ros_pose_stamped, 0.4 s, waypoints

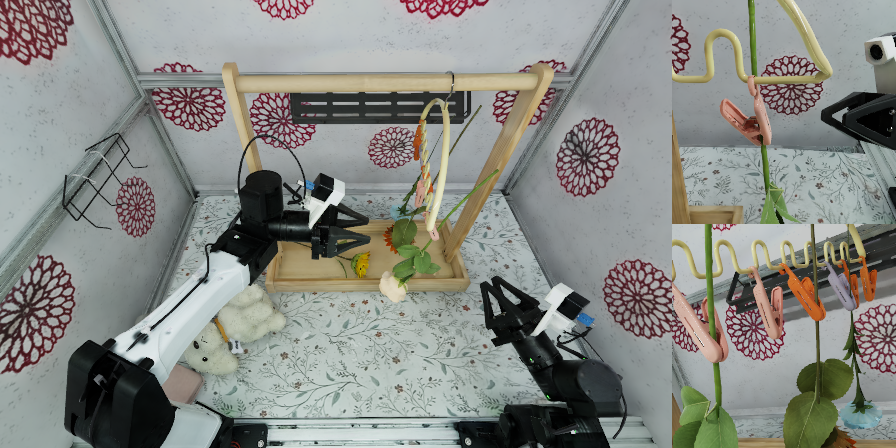R 212 -235 289, 88 41 25, 47 -82 -33, 35. L 291 9 363, -3 -100 -6, -100 3 3, 42. Camera -59 59 798, 64 -1 -77, -1 -100 0
right_pose: {position: {x: 0.2124, y: -0.2350, z: 0.2892}, orientation: {x: -0.613, y: -0.028, z: -0.730, w: 0.301}}
right_gripper: {position: 0.0347}
left_pose: {position: {x: 0.2909, y: 0.0089, z: 0.3628}, orientation: {x: 0.515, y: -0.517, z: 0.471, w: 0.497}}
left_gripper: {position: 0.0421}

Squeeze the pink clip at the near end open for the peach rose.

finished: true
